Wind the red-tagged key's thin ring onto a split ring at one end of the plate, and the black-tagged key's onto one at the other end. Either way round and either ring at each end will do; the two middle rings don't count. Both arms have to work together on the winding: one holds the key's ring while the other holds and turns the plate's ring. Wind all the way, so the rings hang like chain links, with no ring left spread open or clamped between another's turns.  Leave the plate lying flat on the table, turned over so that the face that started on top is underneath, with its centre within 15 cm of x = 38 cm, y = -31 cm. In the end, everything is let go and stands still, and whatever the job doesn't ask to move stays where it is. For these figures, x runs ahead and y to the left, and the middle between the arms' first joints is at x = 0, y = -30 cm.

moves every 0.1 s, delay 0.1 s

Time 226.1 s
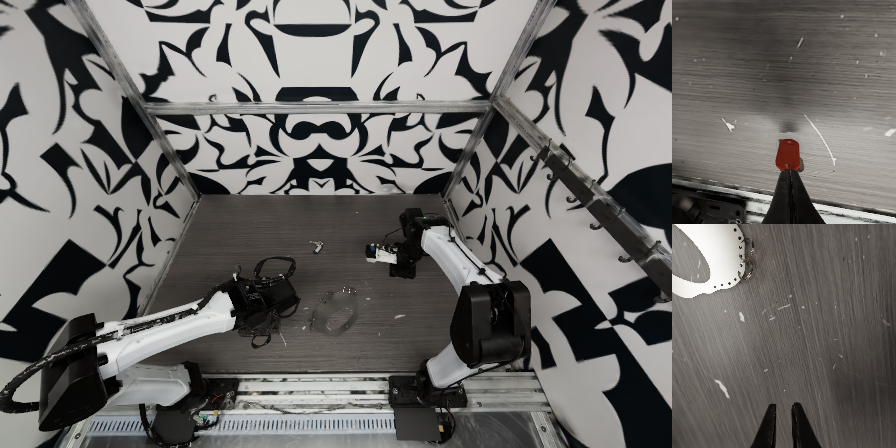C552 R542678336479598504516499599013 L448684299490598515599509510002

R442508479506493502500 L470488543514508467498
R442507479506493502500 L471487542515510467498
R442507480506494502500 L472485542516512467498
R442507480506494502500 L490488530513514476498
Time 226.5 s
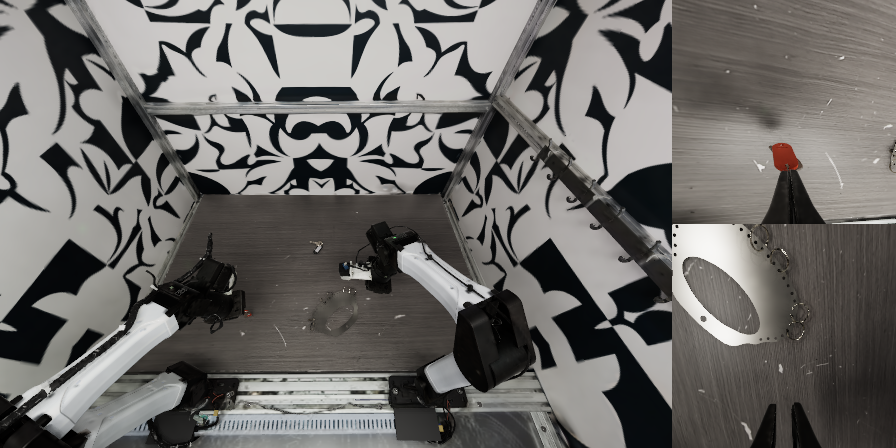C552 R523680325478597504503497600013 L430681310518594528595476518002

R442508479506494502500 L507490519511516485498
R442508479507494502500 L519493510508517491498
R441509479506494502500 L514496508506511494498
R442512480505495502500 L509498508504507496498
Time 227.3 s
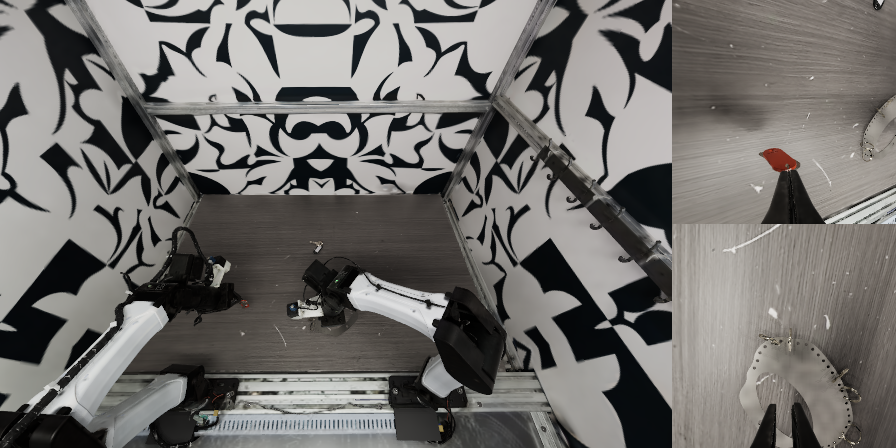C552 R490687305477597504481491598013 L429679316538587532591459503002

R483506508504502503500 L500499502
R488501508504502503500
R490501507503501502500
R492502506
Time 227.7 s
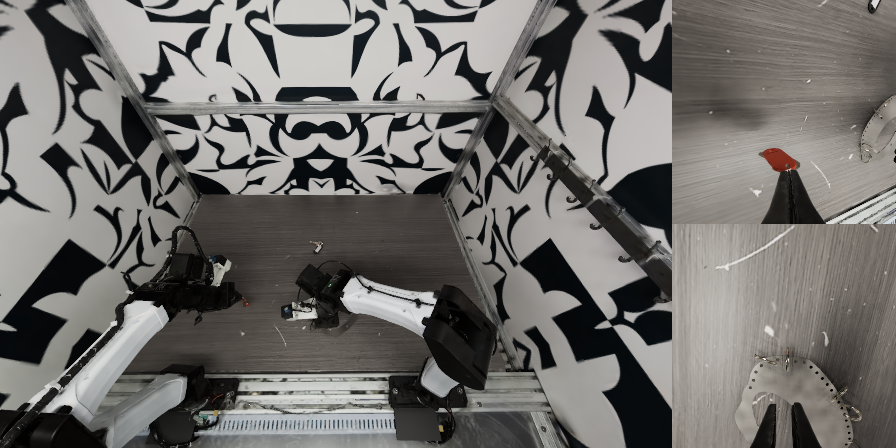C552 R487689306475597506482489598013 L430679317539586533591458502002

R492502505
R493501504
R494501503
R496499502
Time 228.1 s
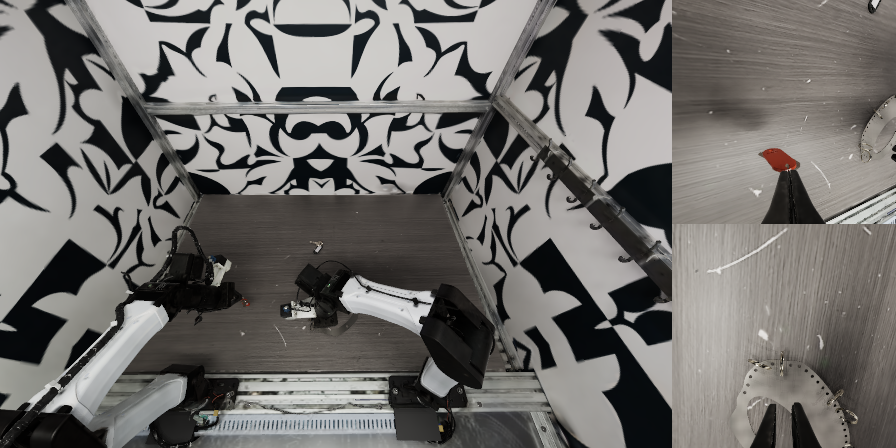C552 R486690307475596507483488598013 L430679317539586533591458502002

R497499501
hold
hold
hold
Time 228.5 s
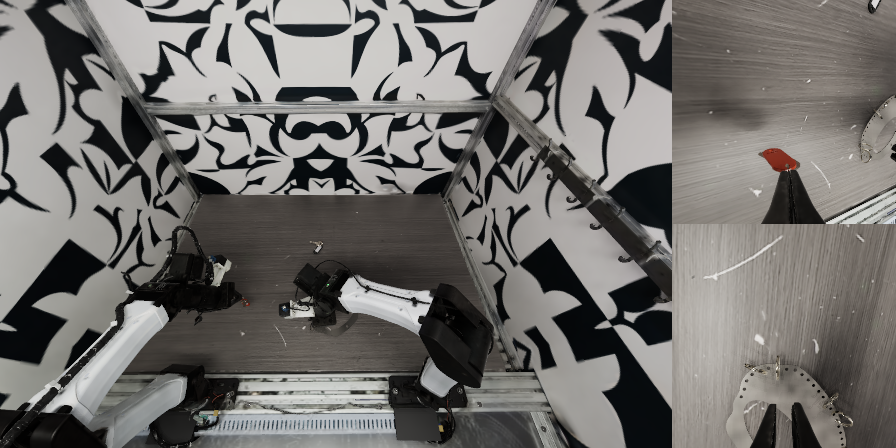C552 R485689308474596508483487598013 L430679317539586533591458502002

hold
R499504498500501500500
R497508496
R496509496501502500500
R498511496
R500513497
R503514498
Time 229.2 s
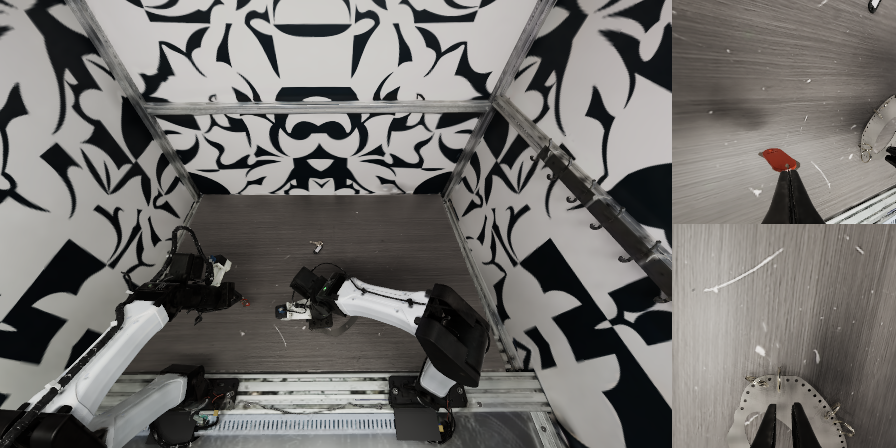C552 R483690307473596510484485598013 L430679316539586533591458502002

R503515498
R503515498
R504512498
R505510497
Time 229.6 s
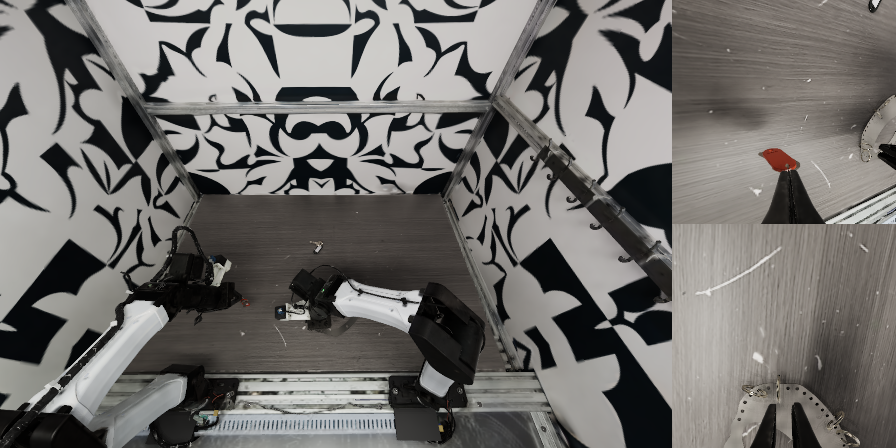C552 R482693307473596510485485598013 L430679316539586533591459502002

R505507497
R505506497
R506507497
R506507497
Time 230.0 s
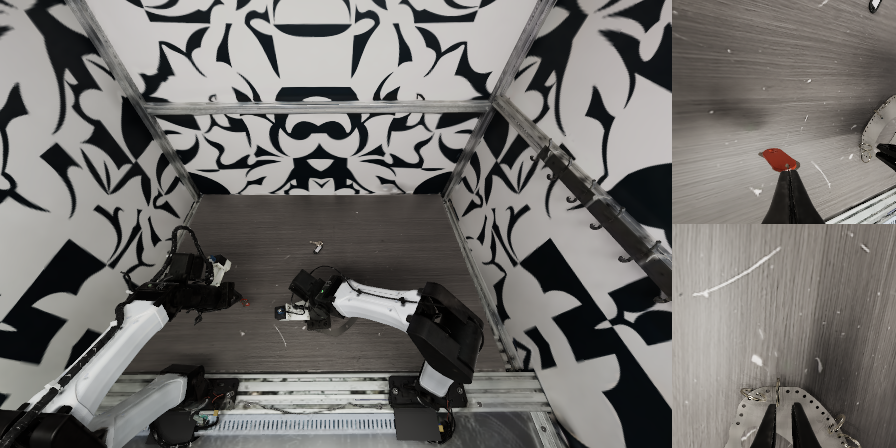C552 R482694307473596510485485598013 L430679317538586533591459502002

R506506497
R503503498
hold
hold
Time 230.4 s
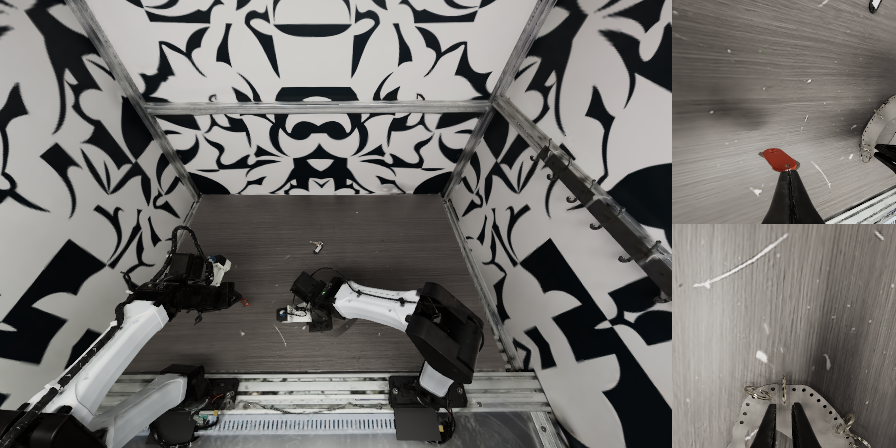C552 R483695306474596510485486598013 L430679317538586533591459502002

hold
R500502500
R499504500
R499506500
R498507500
R498507500
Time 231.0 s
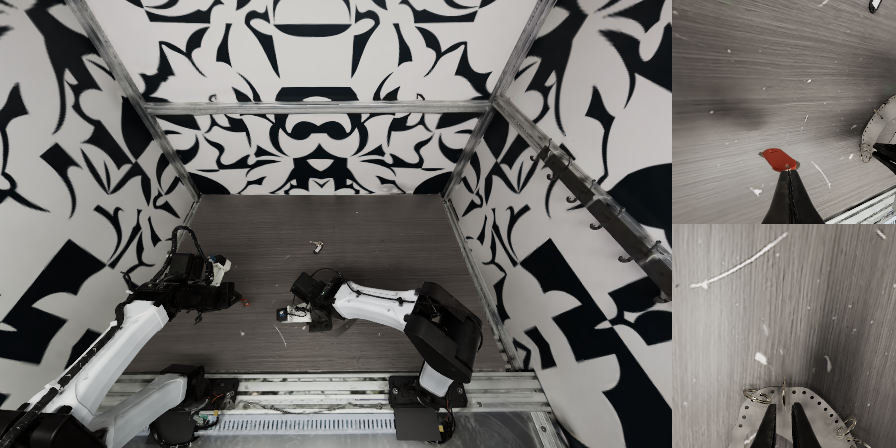C552 R483696306474596510485486598013 L430679317538586533591459502002

R497507501
R498505501
R499503501
hold
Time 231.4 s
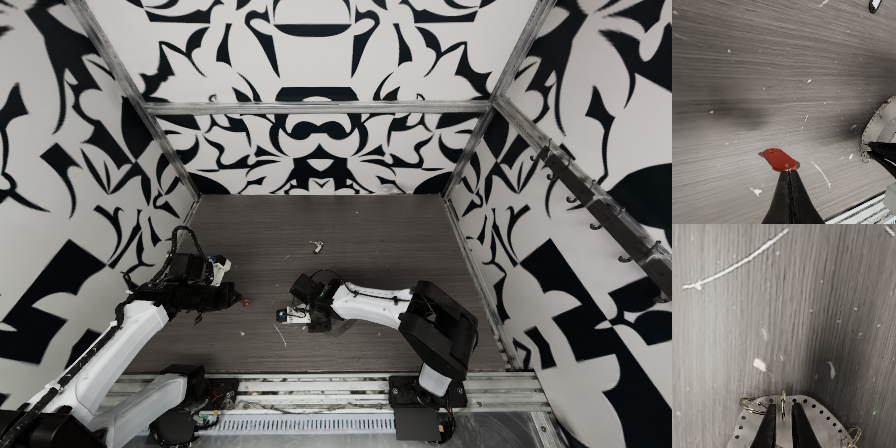C552 R482698307474596510485486598013 L430679317538586533591459502002

hold
hold
R500501500500500500487
R500501500500500500487
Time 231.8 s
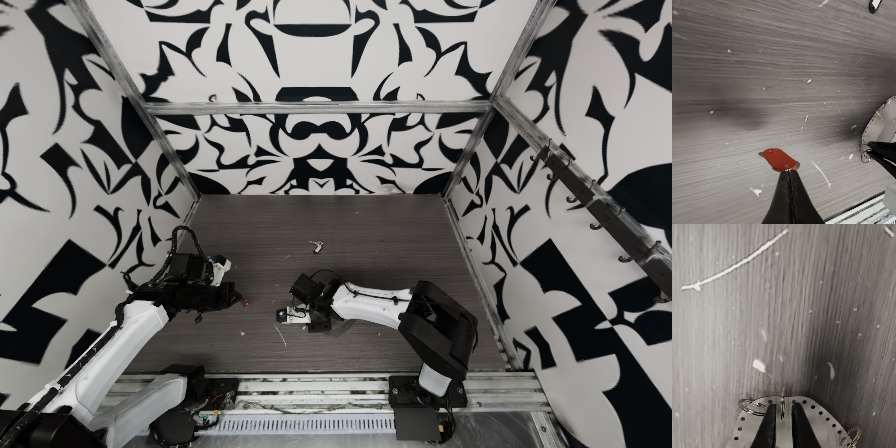C552 R482698307474596510485486598008 L430679317538586533591459502002

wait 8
R501491500
R502482502
R503475508498501510498
R502468516496502522498
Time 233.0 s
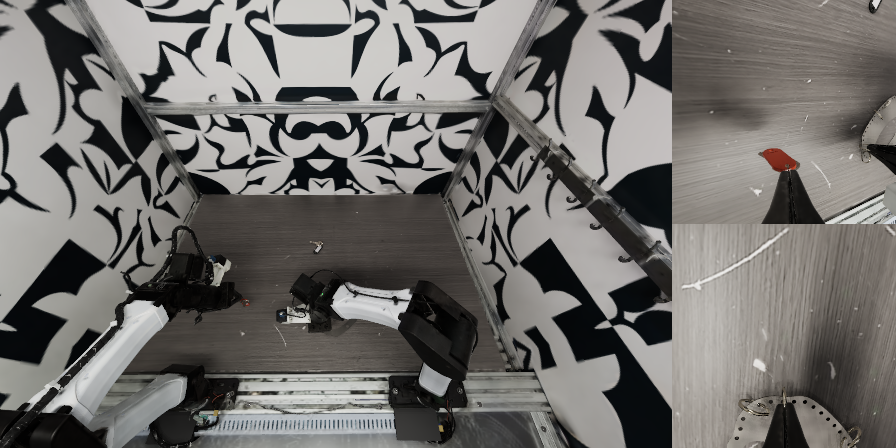C552 R483698306474596509485487598002 L430679317538586533591459502002

R501463525495503535498
R497460529495503542498
R490459529495500547498 L510499502494500502498
R485457528496498550498 L520497504489501504498
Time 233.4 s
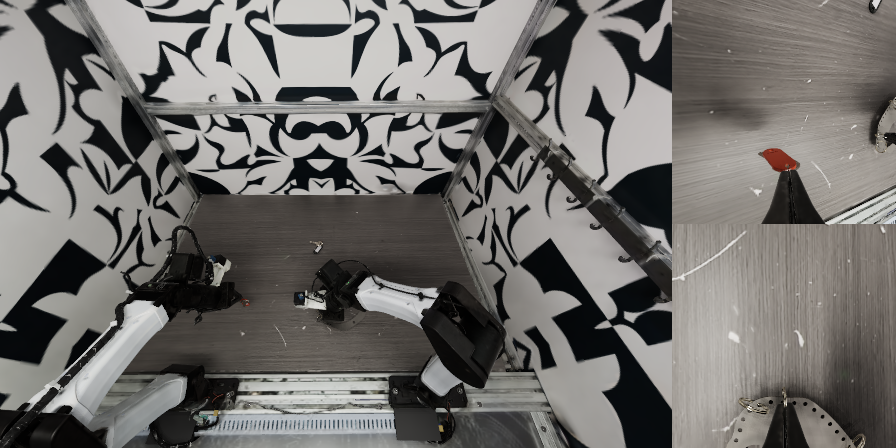C552 R489694314453588505498493600002 L430679317538586533591459502002

R483453528498497552498 L527495506484502505498
R482449528500497553498 L527496504482500506498
R477450522511491546498 L524498501481498507498
R475454516521486539498 L524500498480498507498
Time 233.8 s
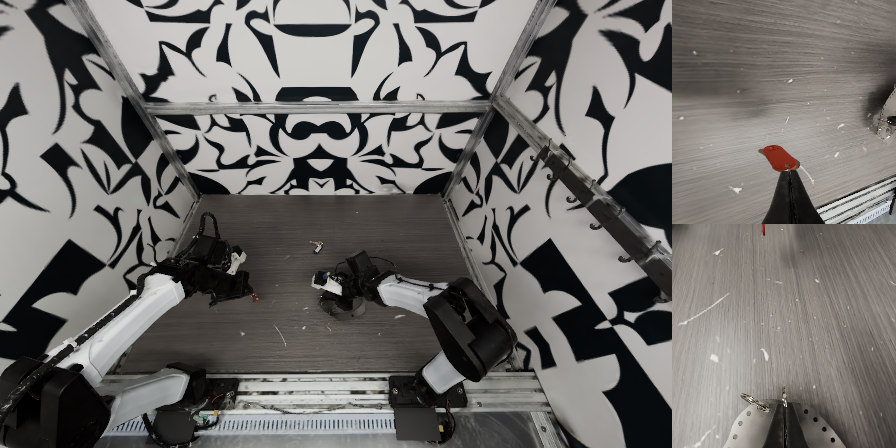C552 R490690323422562505506501600002 L439676321536591519593463503002

R472458508533482531498 L523500496479499507498
R471459505541481526498 L523500496478499508498
R471462503547481523498 L523499494478500508498
R471463501550480521498 L523499493477500508498
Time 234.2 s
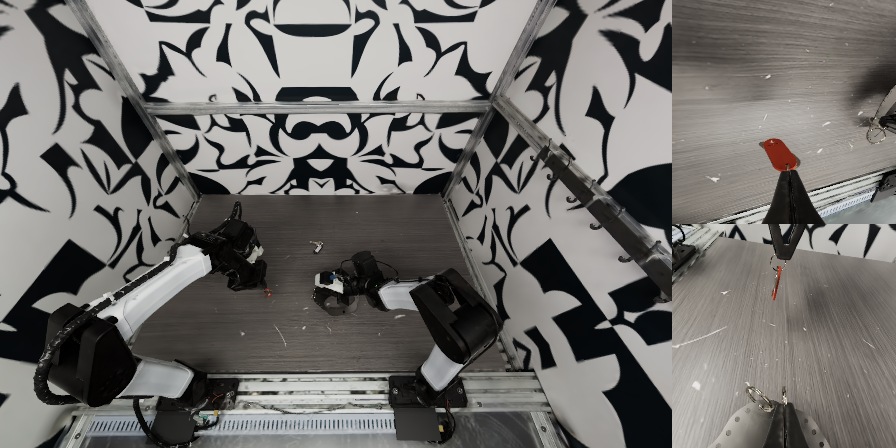C552 R484685325409540506497480598002 L449675325531595502595469508002

R473465500552481520498 L522499491477500508498
R475466500553482519498 L522499490476500508498
R476467499553482519498 L522498488475500508498
R476467499553482519498 L523496486474501508498
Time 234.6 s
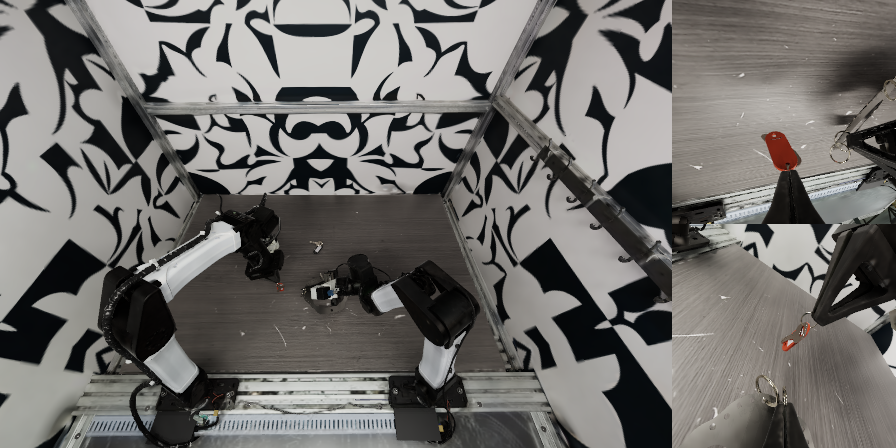C552 R477682325403525503487442580002 L459674328525596486597476511002

R481468500541486516498 L513497483479500506498
R487469501530491513498 L503499479484500505498
R493472501519494509498 L495499477488499504498
R495477501513496507498 L495499482491499503498
